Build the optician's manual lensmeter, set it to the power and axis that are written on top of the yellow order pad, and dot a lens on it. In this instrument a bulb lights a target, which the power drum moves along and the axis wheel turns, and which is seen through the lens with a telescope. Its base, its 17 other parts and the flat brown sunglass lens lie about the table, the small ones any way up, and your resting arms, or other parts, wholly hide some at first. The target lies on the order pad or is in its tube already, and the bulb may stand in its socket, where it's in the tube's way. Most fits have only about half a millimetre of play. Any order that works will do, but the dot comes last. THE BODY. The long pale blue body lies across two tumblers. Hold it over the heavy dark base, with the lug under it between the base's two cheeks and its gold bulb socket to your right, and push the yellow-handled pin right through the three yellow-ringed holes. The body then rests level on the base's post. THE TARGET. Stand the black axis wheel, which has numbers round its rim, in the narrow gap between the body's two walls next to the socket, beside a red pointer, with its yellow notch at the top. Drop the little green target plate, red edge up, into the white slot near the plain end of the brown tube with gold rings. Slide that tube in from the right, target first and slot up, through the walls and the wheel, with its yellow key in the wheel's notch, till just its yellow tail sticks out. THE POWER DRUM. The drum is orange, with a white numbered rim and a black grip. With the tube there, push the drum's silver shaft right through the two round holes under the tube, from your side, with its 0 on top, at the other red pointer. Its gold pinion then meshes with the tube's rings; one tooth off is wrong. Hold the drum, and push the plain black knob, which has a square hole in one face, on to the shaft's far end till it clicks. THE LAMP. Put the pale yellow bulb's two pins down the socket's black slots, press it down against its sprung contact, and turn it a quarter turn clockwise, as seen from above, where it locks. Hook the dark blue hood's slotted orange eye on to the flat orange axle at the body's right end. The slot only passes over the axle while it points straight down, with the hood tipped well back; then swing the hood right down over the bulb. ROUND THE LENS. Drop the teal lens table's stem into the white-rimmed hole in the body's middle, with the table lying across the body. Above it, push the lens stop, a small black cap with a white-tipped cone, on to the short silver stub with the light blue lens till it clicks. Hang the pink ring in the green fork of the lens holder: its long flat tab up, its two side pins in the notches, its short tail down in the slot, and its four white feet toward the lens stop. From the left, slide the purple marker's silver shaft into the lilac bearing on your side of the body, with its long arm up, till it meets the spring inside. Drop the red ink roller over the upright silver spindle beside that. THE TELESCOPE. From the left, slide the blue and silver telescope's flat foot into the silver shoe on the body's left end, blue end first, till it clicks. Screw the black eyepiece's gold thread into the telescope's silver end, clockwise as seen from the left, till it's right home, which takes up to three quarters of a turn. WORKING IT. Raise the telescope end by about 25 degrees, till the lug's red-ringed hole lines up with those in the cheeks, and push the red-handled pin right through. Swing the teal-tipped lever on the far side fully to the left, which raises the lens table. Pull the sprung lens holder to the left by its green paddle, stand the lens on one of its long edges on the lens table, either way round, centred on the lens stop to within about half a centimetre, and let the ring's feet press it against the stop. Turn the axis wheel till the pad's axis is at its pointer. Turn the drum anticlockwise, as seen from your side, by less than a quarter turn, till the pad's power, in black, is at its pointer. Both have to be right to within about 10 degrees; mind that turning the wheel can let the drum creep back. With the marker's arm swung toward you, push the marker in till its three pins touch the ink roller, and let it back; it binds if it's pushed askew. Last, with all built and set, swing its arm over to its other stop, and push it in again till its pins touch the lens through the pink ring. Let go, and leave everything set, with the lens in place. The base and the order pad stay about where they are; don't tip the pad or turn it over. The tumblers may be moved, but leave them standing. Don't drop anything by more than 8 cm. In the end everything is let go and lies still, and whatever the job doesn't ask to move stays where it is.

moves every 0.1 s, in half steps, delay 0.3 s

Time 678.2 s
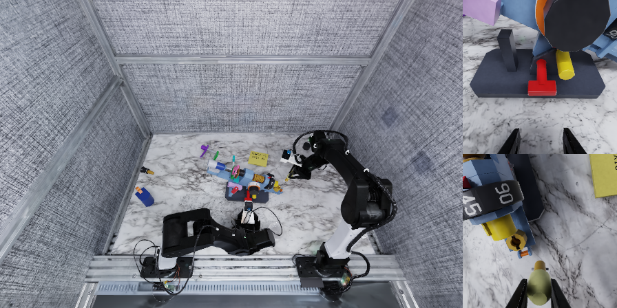C550 R568685371451587509531508595021 L520707340508542590600497492040

R472518488509484514490
R473516491505488512490
R478514491503492511490
R480512490502494510490
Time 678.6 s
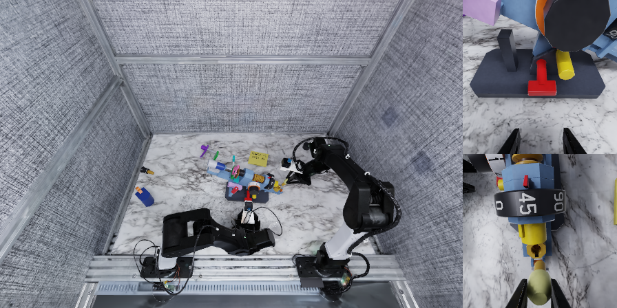C550 R564687366443582505512502599021 L520707340508542590600497492040

R481510488498494508490
R484506487498494508490
R484504487498494508490
R487504486498496508490
